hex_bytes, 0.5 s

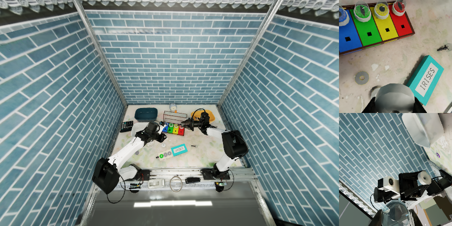R 113 690 443, -100 6 -1, 6 84 -54, 30. L -40 741 359, 55 76 35, 78 -33 -53, 40. Camera 891, 1 77 63, 100 -1 0

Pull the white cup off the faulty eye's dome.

800800800800800800CAA5DC6828729715817F5AF2
